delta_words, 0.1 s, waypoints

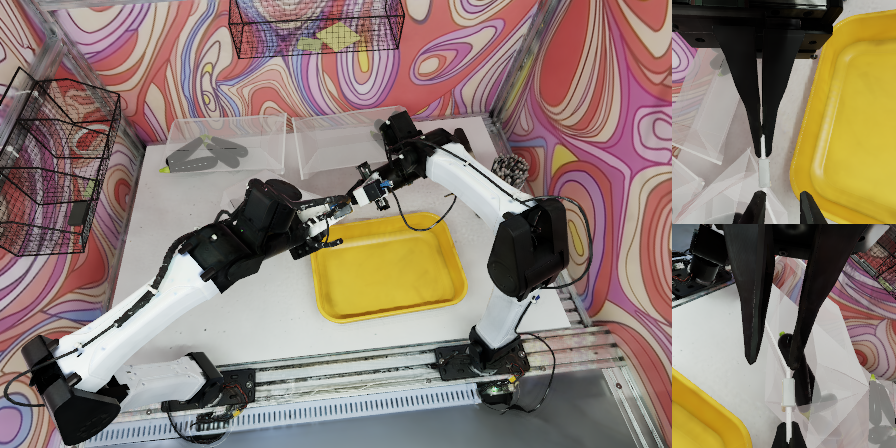R -9 616 407, -89 31 -33, -45 -55 70, 2. L -42 599 362, 51 61 61, 41 45 -79, 17. Camera 865, -2 86 50, 100 3 0

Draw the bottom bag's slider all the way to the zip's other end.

R down 6 away 2 tipnear 3 ccw 1 close 2 L right 10 up 6 away 16 tipaway 5 ccw 2 tipright 3 open 1
